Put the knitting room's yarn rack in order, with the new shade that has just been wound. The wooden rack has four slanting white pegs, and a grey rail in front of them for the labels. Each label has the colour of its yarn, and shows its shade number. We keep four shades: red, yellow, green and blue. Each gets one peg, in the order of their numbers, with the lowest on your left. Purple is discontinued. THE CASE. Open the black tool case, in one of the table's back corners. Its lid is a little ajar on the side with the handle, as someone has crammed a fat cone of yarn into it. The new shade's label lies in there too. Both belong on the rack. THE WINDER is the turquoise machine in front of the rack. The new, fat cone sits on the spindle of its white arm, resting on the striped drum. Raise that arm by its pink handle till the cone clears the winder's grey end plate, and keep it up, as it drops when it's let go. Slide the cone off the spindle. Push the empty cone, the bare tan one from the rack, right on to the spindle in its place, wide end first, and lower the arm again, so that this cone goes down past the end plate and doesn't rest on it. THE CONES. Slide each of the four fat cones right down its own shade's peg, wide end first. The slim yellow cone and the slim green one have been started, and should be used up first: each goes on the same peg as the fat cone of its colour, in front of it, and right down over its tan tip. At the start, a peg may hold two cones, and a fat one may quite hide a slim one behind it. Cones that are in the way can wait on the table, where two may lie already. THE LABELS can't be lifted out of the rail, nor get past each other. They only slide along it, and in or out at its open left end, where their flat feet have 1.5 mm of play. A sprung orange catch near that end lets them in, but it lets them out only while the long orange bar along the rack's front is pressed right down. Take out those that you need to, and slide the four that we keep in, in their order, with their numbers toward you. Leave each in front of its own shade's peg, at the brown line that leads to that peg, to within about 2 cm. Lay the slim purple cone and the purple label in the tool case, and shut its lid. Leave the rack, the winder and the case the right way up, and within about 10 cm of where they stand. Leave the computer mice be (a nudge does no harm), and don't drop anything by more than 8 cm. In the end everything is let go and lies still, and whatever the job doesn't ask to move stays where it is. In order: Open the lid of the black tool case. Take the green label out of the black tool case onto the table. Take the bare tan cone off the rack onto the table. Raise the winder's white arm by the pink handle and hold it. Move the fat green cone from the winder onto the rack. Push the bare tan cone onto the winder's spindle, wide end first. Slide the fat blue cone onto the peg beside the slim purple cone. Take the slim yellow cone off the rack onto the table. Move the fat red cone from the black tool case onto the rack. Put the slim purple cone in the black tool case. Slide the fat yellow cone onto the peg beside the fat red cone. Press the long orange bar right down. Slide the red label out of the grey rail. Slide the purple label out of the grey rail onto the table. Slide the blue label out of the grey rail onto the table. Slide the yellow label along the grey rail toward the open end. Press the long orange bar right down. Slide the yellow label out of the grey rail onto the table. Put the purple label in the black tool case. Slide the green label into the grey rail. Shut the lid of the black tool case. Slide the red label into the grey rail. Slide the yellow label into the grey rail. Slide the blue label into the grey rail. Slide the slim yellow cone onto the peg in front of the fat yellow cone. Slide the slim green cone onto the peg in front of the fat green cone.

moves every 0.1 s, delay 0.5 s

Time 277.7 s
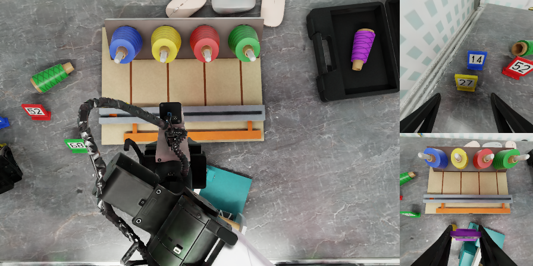C584 R500637267499583556600500502043 L388667259464568564590507543085

R568495527495492501490
R568500527496491503490
R567504528497490504490
R565509532500489505490
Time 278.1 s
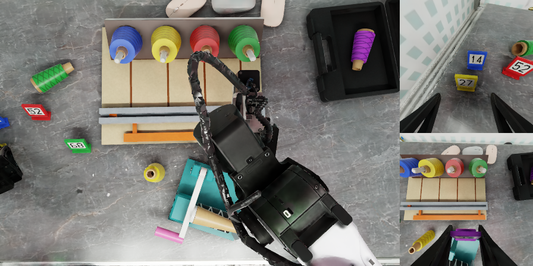C584 R524634275498584553600501502043 L388667259464568564590507543085

R563511537505488505490
R563509542513487504490
R565507545519486503490
R567511544524487498490
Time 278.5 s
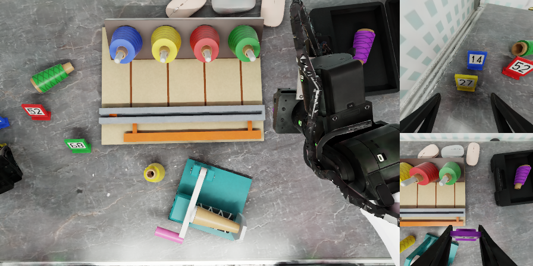C584 R553637286497589545600503501043 L388667259464568564590507543085

R568517543526488495490
R562521537525490492490
R557519534524492490490
R542513528518495492490
